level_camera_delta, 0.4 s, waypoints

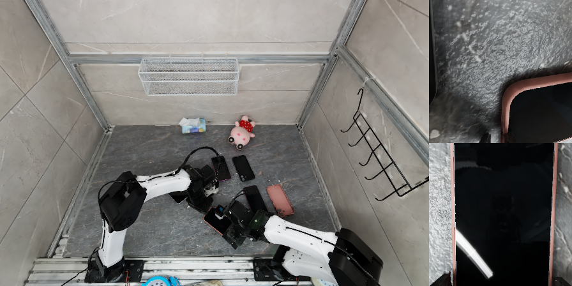R 77 862 253, -27 94 21, 62 0 79, 73. L -42 868 333, 23 95 -22, 77 -31 -56, 13. Camera 888, 0 77 64, 100 0 0

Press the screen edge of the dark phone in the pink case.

R520516484493500490499 L497485500501502498499
